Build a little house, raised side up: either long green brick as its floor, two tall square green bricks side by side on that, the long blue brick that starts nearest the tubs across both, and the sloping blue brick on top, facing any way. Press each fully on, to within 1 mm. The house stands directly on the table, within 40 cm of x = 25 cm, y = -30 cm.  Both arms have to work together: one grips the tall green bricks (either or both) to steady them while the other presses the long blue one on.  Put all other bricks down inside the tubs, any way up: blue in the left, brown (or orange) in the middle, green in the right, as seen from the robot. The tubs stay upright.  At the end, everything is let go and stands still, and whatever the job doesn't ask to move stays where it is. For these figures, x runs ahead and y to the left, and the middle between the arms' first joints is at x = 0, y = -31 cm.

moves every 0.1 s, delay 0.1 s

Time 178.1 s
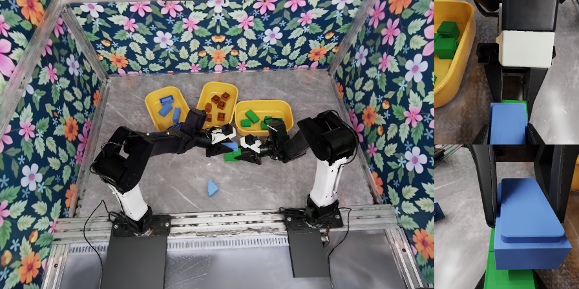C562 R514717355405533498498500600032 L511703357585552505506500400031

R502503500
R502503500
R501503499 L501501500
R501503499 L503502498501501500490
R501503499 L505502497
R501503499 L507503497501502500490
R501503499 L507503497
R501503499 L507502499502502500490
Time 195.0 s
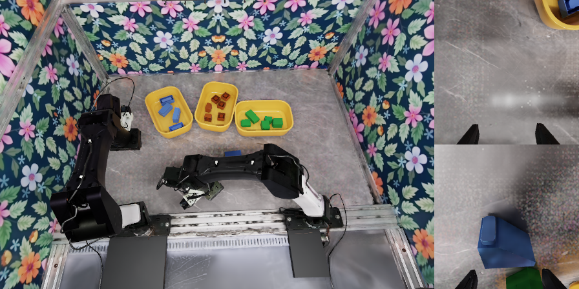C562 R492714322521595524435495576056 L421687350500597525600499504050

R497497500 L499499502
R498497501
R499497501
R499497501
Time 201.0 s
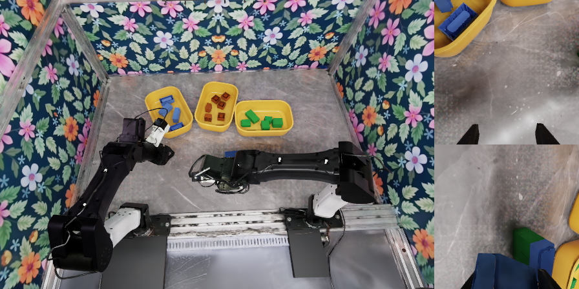C562 R502697329483589542495457590049 L450696348537583542588484455050

R495484520509523530490 L531503501511515490500
R495483520509523530490 L530503500511516490500
R495483521509523530490 L530502500511516490500
R496483521510523531490 L529501500511516489500
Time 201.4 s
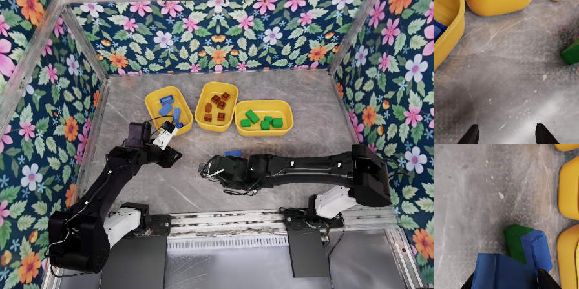C562 R505697333474581552523453585049 L458698348549576542579482442050

R496482521510523531490 L529501500511516489500
R496482520510523532490 L528503499510516489500
R496480520510523532490 L528502498510516489500
R496480520510523533490 L528501498510517489500
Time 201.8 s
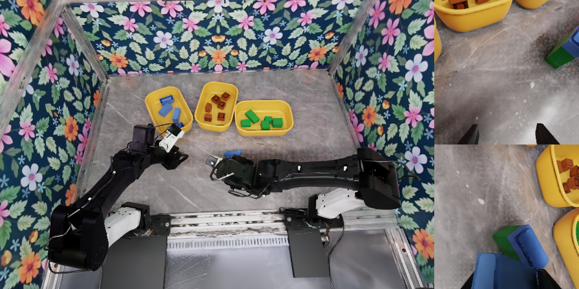C562 R508697336471574561543453577049 L464699348558570542571482432050

R497480520510523533490 L527500498511517490500
R497480519511523533490 L526500497511517490500
R497479519511523533490 L525500496511517489500
R498478518511523534490 L524500495511517489500
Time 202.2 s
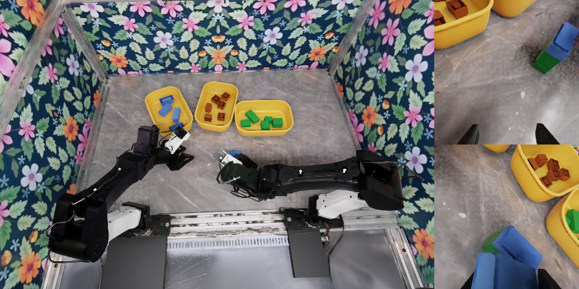C562 R510698340471562573568460562049 L471701349568563538559483421050

R498479518511523534490 L524499495511517489500
R499482517511522533490 L524498494511518489500
R499484516511522532490 L523497494511518489500
R500487514510522532490 L522498493511518489500
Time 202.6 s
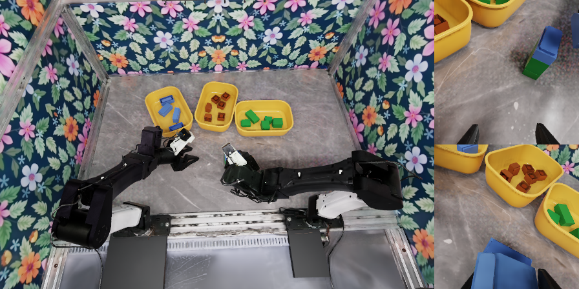C562 R512696345474550583585472544049 L476703349576555533548486413050

R500487513510522532490 L521498491511518489500
R502488514510521529490 L520498490511518489500
R503490515509520527490 L519497490511518489500
R504493515507517520490 L517496490510517489500
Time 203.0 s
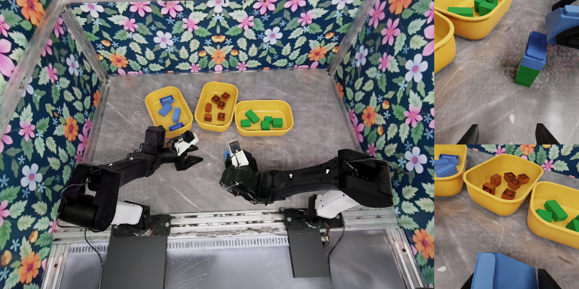C562 R513696348481540590596487526049 L480704349583548527536490407050

R505496515505513515490 L515496489509516490500
R504496514504510512490 L513495489509514491500
R501494513504508511490 L511494490507512492500
R499495510504507509490 L510494491506511492500
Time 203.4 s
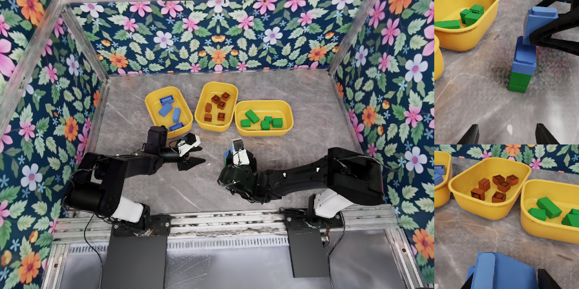C562 R515698351487537592598493517049 L483705349588543521526494404050

R498497509504506508490 L509496491505511493500
R497497510503506508490 L510496491506511493500
R496496511503506509490 L510495492506511492500
R495493510504506509490 L509493493506510493500
